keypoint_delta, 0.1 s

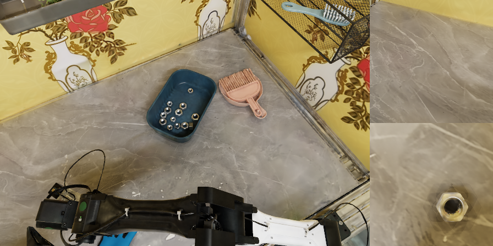R -262 725 103, -31 92 22, 51 -3 86, 29. L -396 626 11, -60 20 78, 77 -14 63, 90. Camera 744, -2 89 46, 100 2 0

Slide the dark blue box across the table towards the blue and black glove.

R521418505486495497497500501 L500500500
